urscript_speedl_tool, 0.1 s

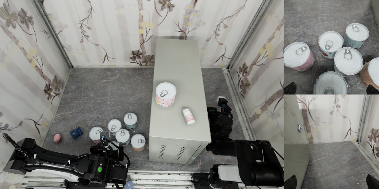R 353 762 465, 14 8 99, 99 3 -15, 94. L -169 788 251, 1 60 80, 100 0 -1, 93. Camera 926, -2 83 56, 100 2 0

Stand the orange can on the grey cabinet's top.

speedl(in_tool([0.000, 0.000, 0.000, 0.00, 0.00, 0.00]), a=5) # right
rq_move(0) # right
speedl(in_tool([-0.038, 0.037, 0.046, -0.15, 0.21, -0.18]), a=5) # left
rq_move(0) # left
